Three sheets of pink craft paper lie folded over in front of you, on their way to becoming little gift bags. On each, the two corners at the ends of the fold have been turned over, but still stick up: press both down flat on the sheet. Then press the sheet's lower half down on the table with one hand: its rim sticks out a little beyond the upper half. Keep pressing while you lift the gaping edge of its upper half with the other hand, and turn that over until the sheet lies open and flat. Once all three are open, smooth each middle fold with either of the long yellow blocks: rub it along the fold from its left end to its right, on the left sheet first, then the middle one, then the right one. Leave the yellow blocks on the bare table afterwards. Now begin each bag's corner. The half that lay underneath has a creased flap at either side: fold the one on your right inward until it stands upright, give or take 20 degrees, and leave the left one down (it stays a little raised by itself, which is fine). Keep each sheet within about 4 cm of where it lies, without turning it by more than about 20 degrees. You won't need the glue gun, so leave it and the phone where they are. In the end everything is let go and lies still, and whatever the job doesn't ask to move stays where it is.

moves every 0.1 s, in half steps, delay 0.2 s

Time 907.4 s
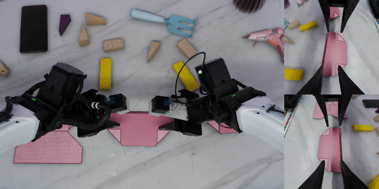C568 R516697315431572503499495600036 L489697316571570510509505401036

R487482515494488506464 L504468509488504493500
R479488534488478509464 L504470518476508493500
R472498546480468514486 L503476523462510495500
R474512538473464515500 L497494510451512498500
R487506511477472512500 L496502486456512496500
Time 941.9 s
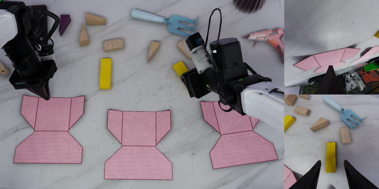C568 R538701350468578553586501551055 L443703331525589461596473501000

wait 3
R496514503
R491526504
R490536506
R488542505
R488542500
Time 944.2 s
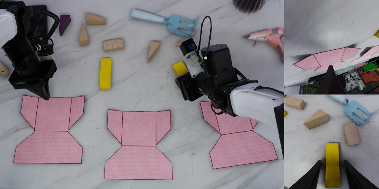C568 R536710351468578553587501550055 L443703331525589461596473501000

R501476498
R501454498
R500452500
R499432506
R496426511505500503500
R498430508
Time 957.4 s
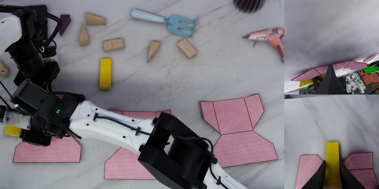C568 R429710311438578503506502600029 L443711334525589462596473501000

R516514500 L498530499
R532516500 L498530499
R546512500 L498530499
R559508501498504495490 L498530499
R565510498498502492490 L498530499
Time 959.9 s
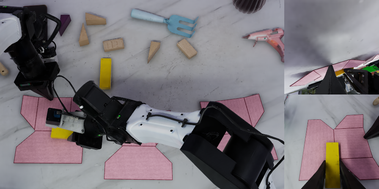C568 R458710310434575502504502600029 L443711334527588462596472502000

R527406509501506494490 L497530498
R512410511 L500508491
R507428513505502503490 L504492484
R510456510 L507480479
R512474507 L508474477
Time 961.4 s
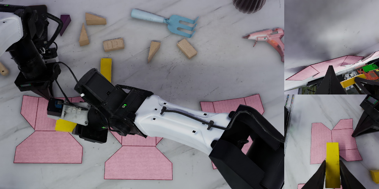C568 R463698311438578504508501600030 L444708332526588460596472502000

R498504499 L499454493
L499456493
L499458493
L498462495
L497474496
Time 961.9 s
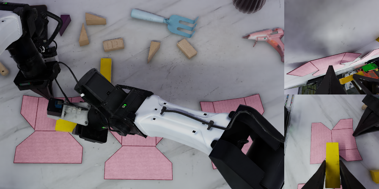C568 R463698311438579504508501600030 L444706332526588460596473502000

L497490498
L497504498
L498506499
L500506500
L500506500
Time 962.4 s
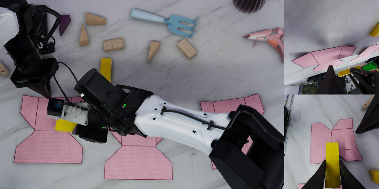C568 R463698311438579504508501600030 L444701331525589462596474501000

L502506501
L500506500
L500506500
L500506500
L502506501
L500506500
L495500497506510490500
L487494495515520481500
L479486488522528473500
L473470491529532468500
L478458490538534464500
L488458484541536464500
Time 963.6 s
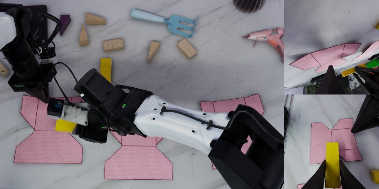C568 R463699311438579504508501600030 L442702328527588461594468493000

R528492500 L509468471541538464500
R556486499 L526476471543538465500
R583480496500496500490 L539484471545536465500
R596464492 L547486474546536466500
R593450490502492505490 L550488476549534466500
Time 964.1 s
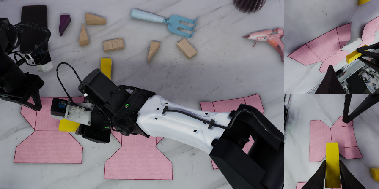C568 R467700311439580504509502600029 L440697321536589471584456468000

R590454482502490505490 L557488477551536467500
R593468474498490503490 L559490476551534467500
R596480469497490501490 L561488477553534468500
R597486463496490500490 L562488475554534469500
R595488457496488500490 L565486475554534469500
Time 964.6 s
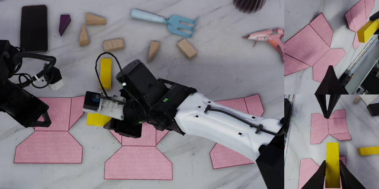C568 R485693313438578506509500600029 L448697310545588482568454443000

R595492453496488500490 L566486473556532470500
R595496450496488500490 L568486474555532471500
R592500446496488500490 L567484471557530472500
R591504444496488500490 L569482472556530474500
R542518446495488502490 L570482470556528474500
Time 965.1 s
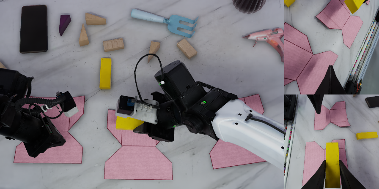C568 R503692310438578505507500600029 L458697299553584495549465420000

R492532449495488502490 L571482471555528476500
R447542459493490501490 L574486475554524478500
R428544469495492502490 L575490480555522480500
R453532482 L554488503541510484500
R455520495 L553492516541504484500
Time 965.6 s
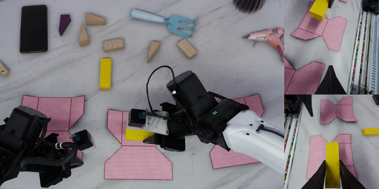C568 R505696304438578500501500600029 L470698286562579505526486404000

R453510501 L554492526540502486500
R450514499499502502490 L559498517540508486500
R464510498 L545486526534502485500
R482502499 L542484531532498484500
R495498497 L542484528529500484500
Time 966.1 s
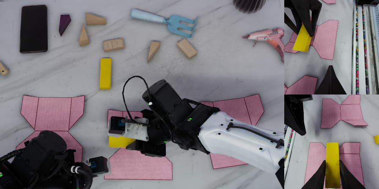C568 R495701302438578499500502600029 L478702282564576512515503401000

R498496495 L541488521527502485500
R499498493 L536488522524502486500
R499498493 L536484522524502486500
R501498494 L535482520522502485500
R502498497 L534482517522502485500
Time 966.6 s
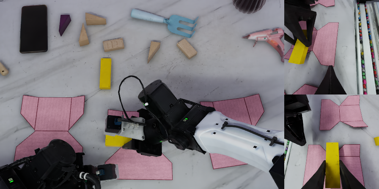C568 R494702303437578499501502600029 L482704282565574517512513402000

R504498497 L532482516521502487500
R504498497 L527480517519500487500
L522478517515498486500
L518478517512498486500
L517480514510498487500
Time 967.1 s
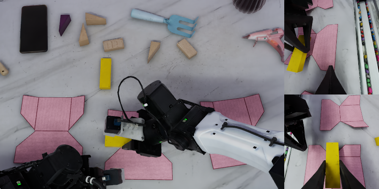C568 R494702302437578499501502600030 L486705282566572521510519402000

L515480513509500489500
L515480513509500489500
R503502499 L513482510509500489500
R501504498 L511486509507500492500
R501504498 L506490506505500496500
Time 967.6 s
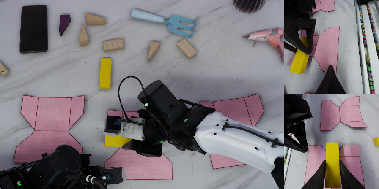C568 R494701302437578499501502600030 L487703284568570523511521403000

L505492503
L503496502
L502496501
hold
hold
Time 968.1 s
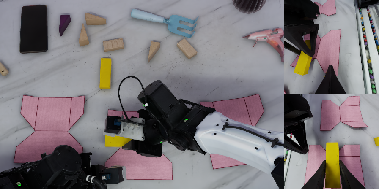C568 R494701302437578499501502600030 L488702284570567525512523403000

L498508499487492495500
L495516497473484491500
L493524496460478489500
L489532491451474489500
R484512500500494500490 L494522490462482490500
R469524501500490500490 L500512488475490491500
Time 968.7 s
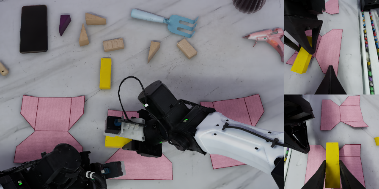C568 R494701302437578499501502600030 L487704285570568523520513403000

R453534501500486500490 L501502489486498492500
R441532506503484502490 L500504491491500495500
R450528511506488506490 L498520492492500498500
R465528513505492507490 L496534491494500499500
R480520512505496507490 L491542488493500501500
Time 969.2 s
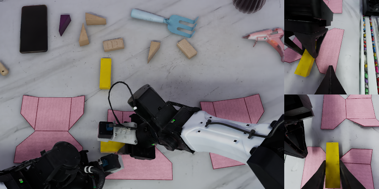C568 R490708301440580494496504600030 L487706284571567520526502403000

R485510510503496506490 L490534490
R490504506503496504490 L494518494
R494506503 L490516494
R515508502 L486518492495500504500
R534508501 L486518492494500506500
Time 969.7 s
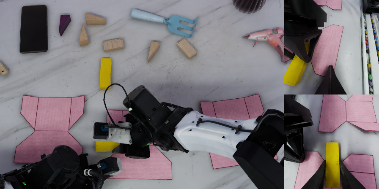C568 R487710302438579495494502600030 L487710283573566519525500403000

R553508500 L486518492494500506500
R567506499 L486518492494500506500
R575508497 L487518490496500507500
R575508494 L487518490496500507500
R574510491 L489516491496500507500
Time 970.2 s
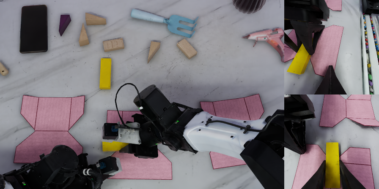C568 R493710302436577495493500600029 L487710283573565519525500403000

R577510490496498495490 L489516491496498507500
R578510489496498495490 L489516491496498507500
R579510487496498495490 L488516493496498507500
R577512486494496494490 L488516493496498507500
R581516483493498492490 L490514494496500507500
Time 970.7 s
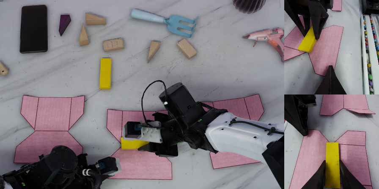C568 R504710303435576497494498600029 L487710283574565519526500403000

R580516481492498493490 L491514495496500507500
R576510479492496493490 L491512495496498507500
R556510479492496493490 L491512495496500507500
R535510478492494493490 L491512495496498507500
R520482477493494496490 L491512495496500507500
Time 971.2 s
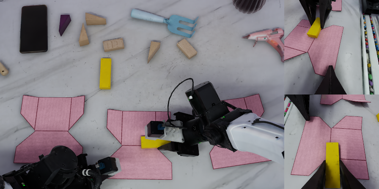C568 R517710304435576498495498600029 L487710283574565519526500403000

R515456477491496495490 L491512495496498507500
R513430482490498497490 L491512495496500507500
R507410495 L491512495496500507500
R505432498 L503492502496500507500
R508464491494500499490 L513476510496498507500
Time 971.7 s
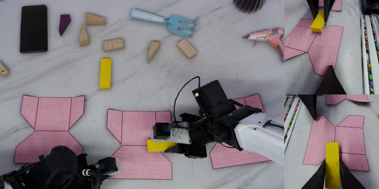C568 R520705302437578495492500600029 L487710283574565519526500403000

R511490485490500497490 L520466514497498505500
R509494489492500498490 L525456516
R506492494 L525458516
R504492497 L527448517506500490500
R502490501 L529440518508500486500
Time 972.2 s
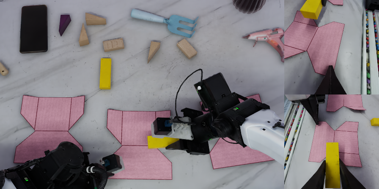C568 R520699302438578494492501600029 L486710283568572517526497404000

R498488503 L531434518509502484500
R495490504 L534428521511502481500
R496492503 L541422525514502480500
R497496501 L546416528515502477500
L549410532517502473500
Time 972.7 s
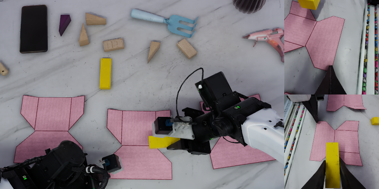C568 R521699302438578494492502600029 L484710282563576514527495404000

L550412533518502471500
L550416533518502471500
L552420534518502471500
L554422535519502470500
L556420536519502470500
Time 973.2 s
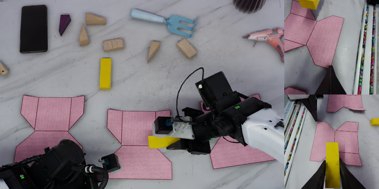C568 R520698301437578493492502600030 L483709281561578513528494404000

L556420536520502468500
L551426531519502470500
L540444523515502477500
L527466513509502484500
L518480508506502490500
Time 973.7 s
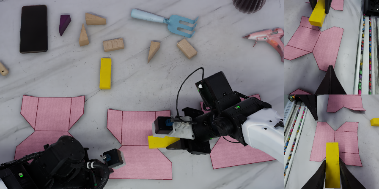C568 R520698301437578493492502600030 L487702284567573517527497404000

L511488504504502493500
L506494501
hold
hold
L498504499
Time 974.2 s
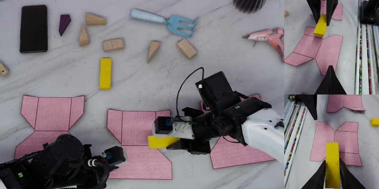C568 R520698301437578493492502600030 L490699286571568519527499404000

L498504499
L498504499
L498504499
L498504499
L498504499
L498504499
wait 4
R526488503500508500490 L486486517500504500500
R551476508500514500490 L472472533498508499500
R573478509501520498490 L497470546498510499500
R581490502497518498490 L530474544498518499500
R585508493493516496490 L559492533497522501500
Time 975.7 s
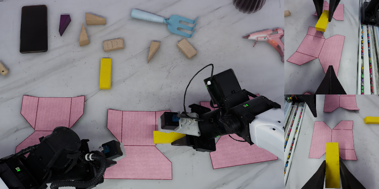C568 R525695305437577499498500600030 L488697290571567519528499404000

R586518486490514497490 L564502534497520501500
R586520482489514499490 L568498538501518498500
R583516483491512500490 L573488541503518495500
R581518483493512501490 L577486546504518493500
R577522481492512502490 L576488545503516495500
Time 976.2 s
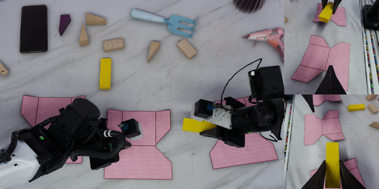C568 R543693309438578511516498599029 L498696299571569510519496402000

R562542480492512502490 L575492542500516496500
R547562478491512504490 L572494539500516496500
R521558475491504504490 L571498538499516497500
R505538482494500503490 L566502533496516500500
R497518489 L566506533495518502500
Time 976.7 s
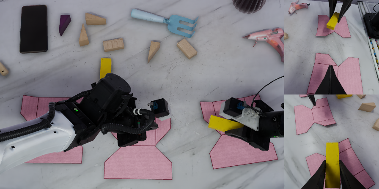C568 R559698310440578519529499596029 L515694311575566506510497401000

R493514487495498504490 L563508531495518502500
R493514484494498503490 L561510530494518503500
R494514483493498505490 L560512527492516502500
R495514484492498502490 L561514525492516502500
R495510488495500502490 L561516525491516504500
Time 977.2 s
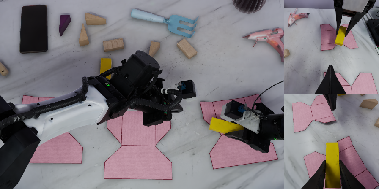C568 R559700310440578519528498596029 L530693321577564500502498400000

R498504492 L562524521491518504500
R498502495 L564528517491518504500
L556538506490516506500
L548542497490514506500
L537542491490514506500
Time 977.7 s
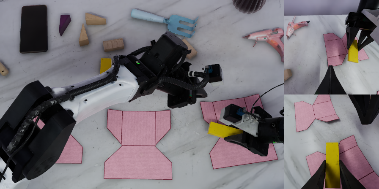C568 R559702308439577517528501596029 L546693330578562494494499400000

L520534488490510506500
L517530491493508505500
L514528492493508505500
L517526494494508503500
L514528492494508503500
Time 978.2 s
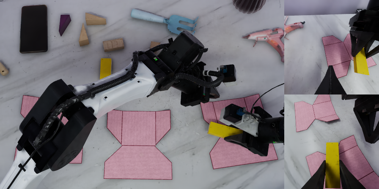C568 R559701308439577517528501596030 L554697331577563489489497401000

L509530489493506505500
L508528491493506505500
L511528492494506503500
L511526492494506503500
L503526490493506505500
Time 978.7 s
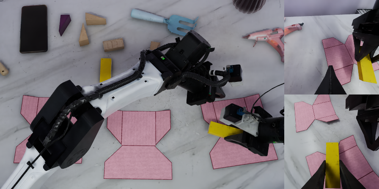C568 R559701308439577517528501596030 L558698332577562488487497401000

L497524489493504505500
L495522488493504505500
L494520490495504504500
L494520490495504504500
L496518491495504504500
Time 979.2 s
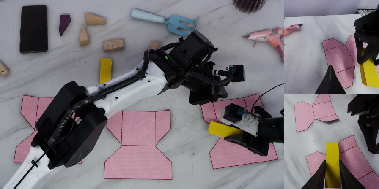C568 R559701308439577517528501596030 L559699332577562486486496401000

L497514494
L497508496
hold
L502496501
L502496501
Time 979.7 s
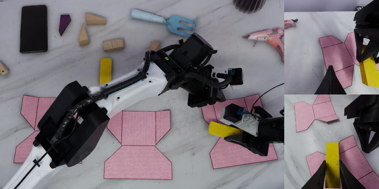C568 R559701308439577517528501596030 L559702331575564483484493402000

L502496501
L501496503
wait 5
R487512502 L500520500
R473524503 L498542499
R462532506 L498554499
R459536511 L497566496
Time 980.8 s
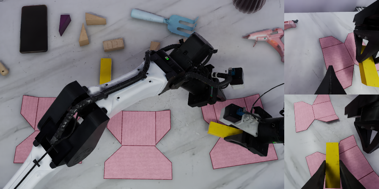C568 R558702308439577517528501596030 L559702331576563484484494402000

R476542519 L491570495
R491548520 L488566493
R501536519 L490546494
R502522517 L494528499
R503510515 L489528499
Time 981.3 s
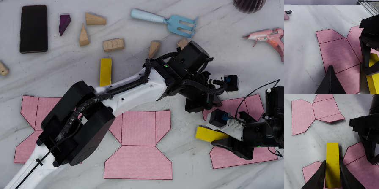C568 R552709307438577515528503596030 L558710330576563483483494402000

R502508508 L488530498
R523510508 L488530498497498505500
R542510510 L488530498497498505500
R558508512 L486528497496498507500
R570510514499498493490 L486528497496498507500
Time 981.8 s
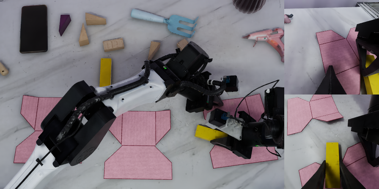C568 R552710308437576517529502596030 L559710330578561484483496402000

R573510513500496491490 L485528494495498509500
R571510508500494491490 L485528494494498510500
R569510500498492492490 L486526497496496511500
R565510495497490494490 L486524497496496511500
R565510495494490494490 L487524495496496511500
